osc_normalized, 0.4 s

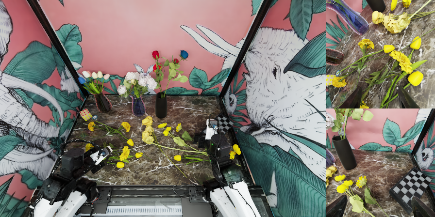R 247 -275 263, 94 2 -34, 2 -100 0, 94. L 164 233 174, 73 -35 -59, -66 -58 -47, 52. Camera -118 -53 882, 63 -2 -77, 0 -100 2

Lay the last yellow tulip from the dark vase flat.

[0.000, 0.000, 0.000, 0.000, 0.000, 0.000, -1.00, 0.157, 0.122, 0.160, -0.278, -0.054, 0.359, -0.13]
